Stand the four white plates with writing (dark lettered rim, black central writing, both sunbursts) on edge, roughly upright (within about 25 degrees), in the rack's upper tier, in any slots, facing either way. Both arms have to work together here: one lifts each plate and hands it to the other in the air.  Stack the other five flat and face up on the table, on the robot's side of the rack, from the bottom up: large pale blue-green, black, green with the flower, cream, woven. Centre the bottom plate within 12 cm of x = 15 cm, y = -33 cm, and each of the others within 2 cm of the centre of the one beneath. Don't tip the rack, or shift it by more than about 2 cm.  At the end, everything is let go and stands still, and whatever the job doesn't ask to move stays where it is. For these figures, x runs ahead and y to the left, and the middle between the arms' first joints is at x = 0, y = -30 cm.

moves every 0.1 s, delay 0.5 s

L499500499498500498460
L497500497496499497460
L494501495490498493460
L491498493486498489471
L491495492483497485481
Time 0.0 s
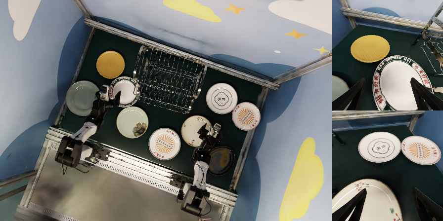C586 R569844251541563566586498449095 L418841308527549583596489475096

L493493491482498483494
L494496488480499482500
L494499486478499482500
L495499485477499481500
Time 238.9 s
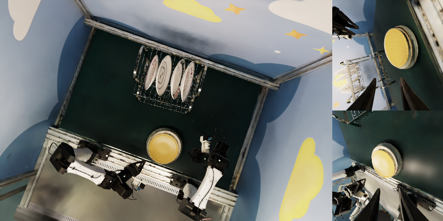C586 R532814217446582517579557476039 L467824203572547551458588478050

done
